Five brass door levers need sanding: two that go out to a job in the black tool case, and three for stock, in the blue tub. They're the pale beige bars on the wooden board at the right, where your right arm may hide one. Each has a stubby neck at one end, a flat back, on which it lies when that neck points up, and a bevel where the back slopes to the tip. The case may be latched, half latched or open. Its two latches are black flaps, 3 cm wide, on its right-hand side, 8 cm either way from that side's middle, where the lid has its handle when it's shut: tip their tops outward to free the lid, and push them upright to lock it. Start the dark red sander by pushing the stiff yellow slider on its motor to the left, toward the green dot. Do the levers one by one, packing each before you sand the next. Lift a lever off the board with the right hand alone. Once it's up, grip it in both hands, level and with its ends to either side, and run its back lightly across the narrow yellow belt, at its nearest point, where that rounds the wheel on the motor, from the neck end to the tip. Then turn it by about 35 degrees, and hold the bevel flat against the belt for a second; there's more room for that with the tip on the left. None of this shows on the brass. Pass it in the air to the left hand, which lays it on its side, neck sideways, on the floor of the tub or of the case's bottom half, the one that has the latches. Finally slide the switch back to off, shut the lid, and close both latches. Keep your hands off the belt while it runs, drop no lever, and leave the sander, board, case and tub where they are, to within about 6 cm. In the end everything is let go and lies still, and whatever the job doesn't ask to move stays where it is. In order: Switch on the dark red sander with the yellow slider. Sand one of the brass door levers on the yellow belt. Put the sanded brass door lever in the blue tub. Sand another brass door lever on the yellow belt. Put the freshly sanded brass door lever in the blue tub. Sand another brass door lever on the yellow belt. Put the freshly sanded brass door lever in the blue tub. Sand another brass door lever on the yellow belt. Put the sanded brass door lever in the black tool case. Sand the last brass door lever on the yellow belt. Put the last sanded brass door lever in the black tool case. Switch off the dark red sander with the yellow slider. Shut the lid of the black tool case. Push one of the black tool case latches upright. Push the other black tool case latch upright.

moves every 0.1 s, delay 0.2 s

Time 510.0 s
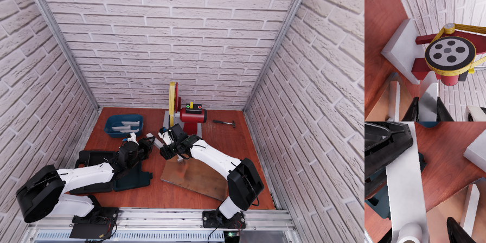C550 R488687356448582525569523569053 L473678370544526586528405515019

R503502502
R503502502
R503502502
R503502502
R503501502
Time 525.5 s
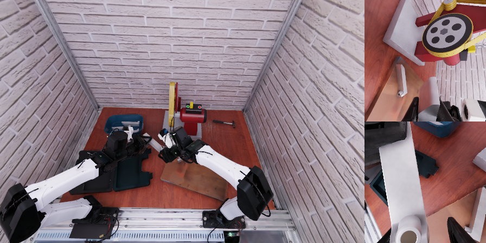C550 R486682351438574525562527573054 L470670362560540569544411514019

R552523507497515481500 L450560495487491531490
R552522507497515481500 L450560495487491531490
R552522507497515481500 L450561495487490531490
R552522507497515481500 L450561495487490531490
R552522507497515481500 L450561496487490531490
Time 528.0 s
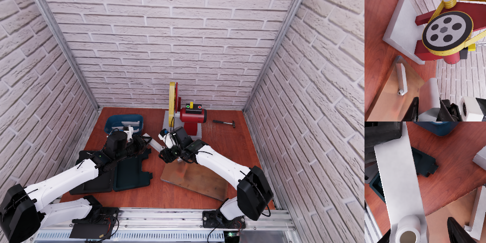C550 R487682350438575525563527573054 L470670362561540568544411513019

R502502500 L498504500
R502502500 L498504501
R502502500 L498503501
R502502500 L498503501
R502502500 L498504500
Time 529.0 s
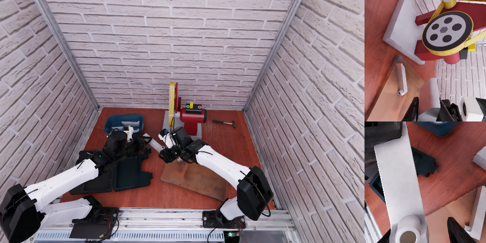C550 R487682351438575525563527573054 L470670362561540568544411513019

R502502500 L498504500
R502502500 L498504500
R502502500 L498503500
R502502500 L498504501
R502502500 L498504500
R502502500 L498503500
R502502500 L498504501
R502502500 L498504500
R502502500 L498504501
R502502500 L498504500
R502502500 L498504500
R502502500 L498504500
R502502500 L498504501
R502502500 L498504500
R502502500 L498503500
R502502500 L498503501
R502502500 L498504501
R502502500 L498504500
R502502500 L498504500
R502502500 L498504500
R502502500 L498504501
R502502500 L498504501
R502502499 L498503500
R502502500 L498503500
R502502500 L498504500
R502502500 L498504500
R502502500 L498504501
R502502500 L498504500
R502502500 L498504500
R502502500 L498504501
R502502500 L498504500
R502501500 L498504500
R502502499 L498504500
R502502500 L498504500
R502502500 L498504500
R502502500 L498504501
R502502500 L498504500
R502502500 L498503500
R502502500 L498503500
R502502500 L498504500
R502502500 L499504500
R502502500 L498504500
R502502500 L498504500
R502502500 L498504500
R502502500 L498504500
R502502500 L498504500
R502502500 L498503500
R502502500 L498504500
R502502500 L498504501
R502502500 L498504500
R502502500 L498504500
R502502500 L498504500
R502502500 L498504500
R502502500 L498504500
R502502500 L498503500
R502502499 L498504500
R502502500 L498504500
R502502500 L498504500
R502502500 L498504500
R502502500 L498503500
R502502500 L498504500
R502502499 L498504500
R502502500 L498504500
R502502500 L498504501
R502502500 L498504500
R502502500 L498504500
R502502500 L498504500
R502502500 L498504501
R502502500 L498504500
R502502500 L498504500
R502502500 L498504500
R502502500 L498504500
R502502500 L498504500
R502502499 L498504500
R500501497500501499536 L498504501
R499500495499501499536 L498503500
R494498490499498501520 L499503501
R486494482498495503500
R485493479498494503500
R485493479498495504500
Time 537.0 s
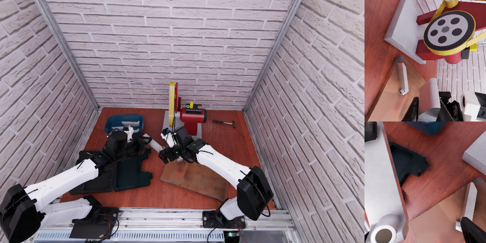C550 R490683353443577529568523570088 L470670362561542568545412514019

R485492480498494504500
R483490480498493506500
R482489480498492507500
R482489481498492507500
R481489480498492507500
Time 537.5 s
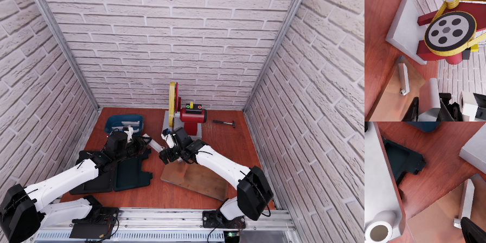C550 R491684353447579531571521568088 L470671362560542568545412514019

R481489480498492507500
R484490483498492507500
R489492489498494506500
R493495494498496504500 L500498500
R495498496499497503500 L500498500
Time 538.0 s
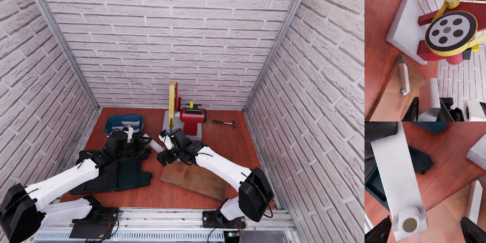C550 R488683350444578529568523570088 L470671362560542568545412515019

R497499499 L500498500
R498499500 L500498500
L501498500
L501498500
L501498500
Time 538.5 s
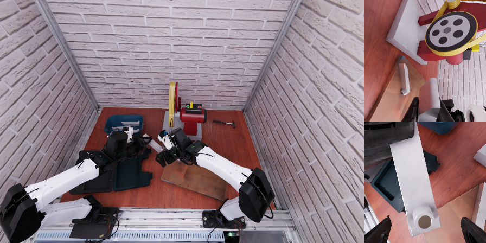C550 R486682348440576525564527572088 L470671362560542568545412515019

hold
hold
R501502500
hold
hold
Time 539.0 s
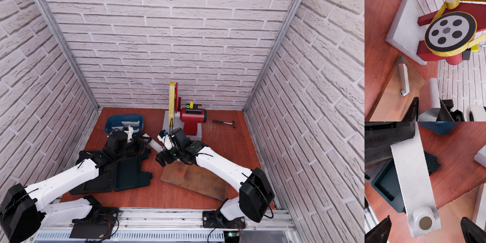C550 R486681348439575525564527572088 L470671362560542568545412515019

hold
hold
hold
hold
hold
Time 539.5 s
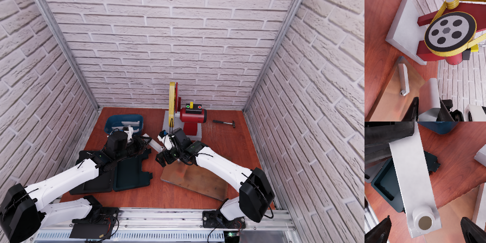C550 R486682348439576525564527572088 L470671362560542568545412515019

hold
hold
hold
hold
hold
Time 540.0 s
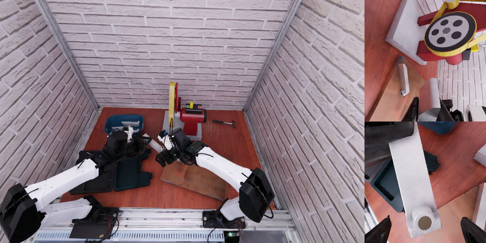C550 R486682348440576525564527572088 L470671362560542568545412515019

hold
hold
hold
hold
hold
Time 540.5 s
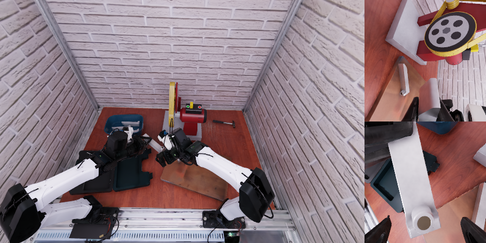C550 R487682348440576526564527572089 L470671362560542568545412515019

hold
hold
hold
hold
hold
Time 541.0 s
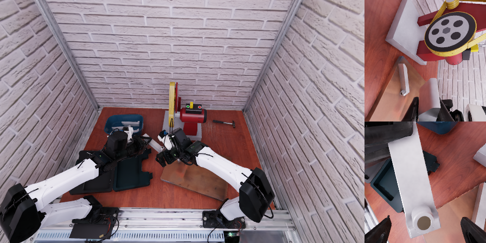C550 R487682348440576526564527572089 L470671362560542568545412515019

hold
hold
hold
hold
hold
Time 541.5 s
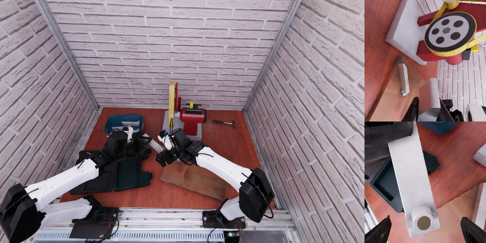C550 R487682348440576526564527572089 L470671362560542568545412515019

hold
hold
hold
hold
hold
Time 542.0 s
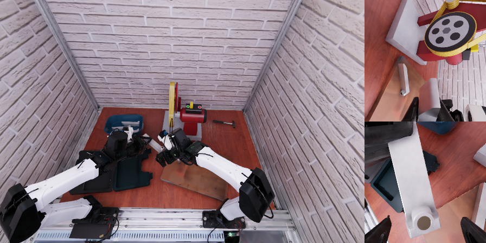C550 R487682348440576526564527572089 L470671362560542568545412515019

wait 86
R505500497
R509500494
R515500490
R518499489
R521500489499501499500
R523503489
R525508497498503495500 L495503498497502503490
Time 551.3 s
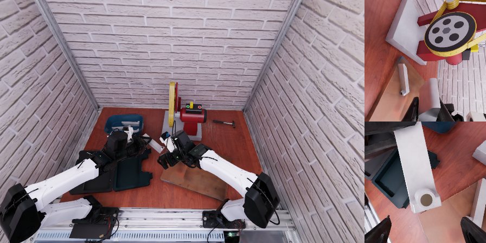C550 R490681345439575527564526573089 L470671362560542568545412515019

R525511503497505493500 L490506497494503506490
R524514512497507491463 L483512494489506510490
R525515518497508489463 L478519490486509514490
R525517523498510488480 L475526485482511517490
R523517526498510487500 L475532480479513519490
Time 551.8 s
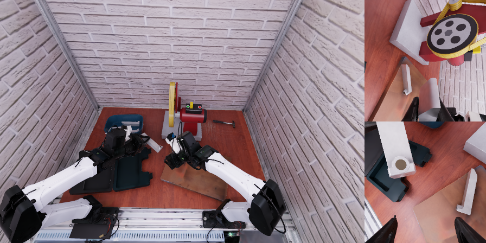C550 R496681344442576528567525570073 L467670363559545567547414517019

R520516527499510488500 L475537477476514520490
R518515529500510488500 L474541475474515520490
R515518528500511488500 L473543473473515521490
R512520528499511488500 L473542471473515520490
R510520527499511489500 L472541469473515520490
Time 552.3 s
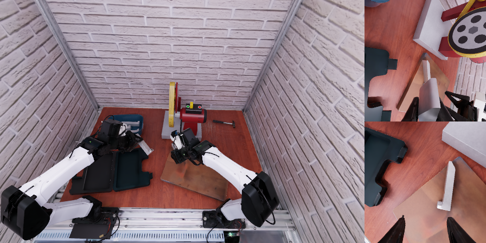C550 R504689353457584532578516561052 L456674362553568551566430526019

R508518527500511490500 L471540468473515519490
R507515524501510492500 L470541467472515519490
R505512523501510493500 L469541466472514519490
R504508520501509495500 L468541465471514519490
R503506518501508496500 L466541465471513520490
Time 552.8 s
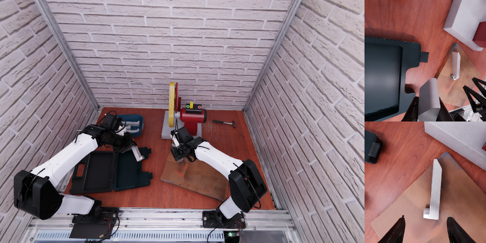C550 R506697360471590534584506554052 L446684358540587527583453529019

R504503513501506498500 L466541465471512519490
R504502510501505498500 L468539465473511518490
R503501508501504499500 L471533465475509515490
R503501507500504499500 L475527466477508513490
R503501507500504499500 L478522468479507512490
